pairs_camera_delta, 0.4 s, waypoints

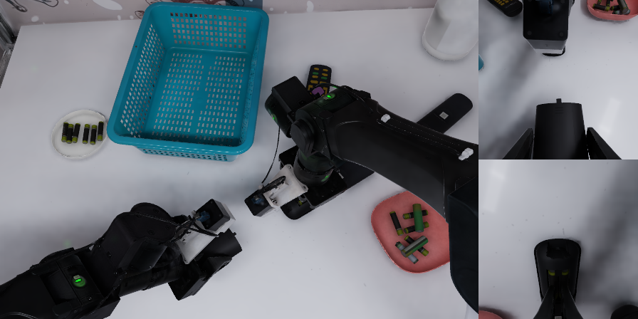R 117 57 736, 2 44 90, -49 -77 39, 5. L -39 139 661, 65 -4 76, 53 73 -42, 50. Camera 724, -3 -47 -88

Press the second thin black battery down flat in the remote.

R: position x=+4 y=+9 z=+9 rotation rx=-2.1 ry=+1.0 rz=-0.5 grip=-1 | L: position x=+0 y=+0 z=+0 rotation rx=-0.1 ry=-0.1 rz=+0.0 grip=-2
